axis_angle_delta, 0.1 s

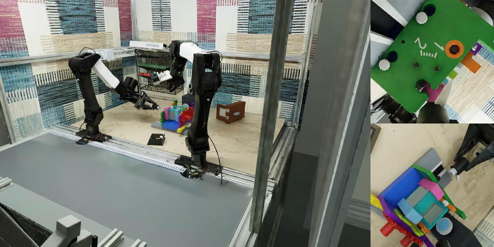R 201 -50 259, 25 47 -85, 51 68 53, 20. L 275 110 121, 24 -92 -31, 63 -10 77, 25. Camera -864 -705 576, 82 44 -37, 47 -88 0

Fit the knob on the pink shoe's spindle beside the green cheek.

right gripper: 2.1
left position: 0.2 0.6 -1.4; rotation: -0.39 0.75 0.53 6.4; gripper: 1.2
